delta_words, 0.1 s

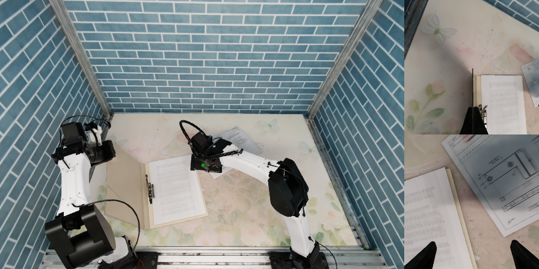R 21 815 486, -13 93 36, 99 14 -1, 84. L -337 692 472, 15 78 61, 91 -35 21, 3. Camera 896, 1 78 63, 100 -1 0

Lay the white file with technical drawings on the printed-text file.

R right 31 down 5 away 14 tipnear 2 cw 15 tipright 3 close 1 L left 3 up 1 away 1 ccw 1 close 3
